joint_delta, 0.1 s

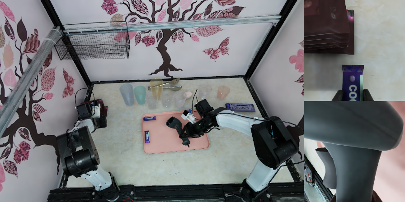R joints 28 103 61 -33 -42 14, 262 -41 73, -13 69 -71, 27 -67 -69, 34. L joints 22 95 49 -11 16 13, 369 421 57, 59 -3 -81, 8 -99 9, 23. Camera -120 76 886, 60 5 -79, 2 -100 -5

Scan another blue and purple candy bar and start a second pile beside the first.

R500500500500500500466 L510523488569448473490
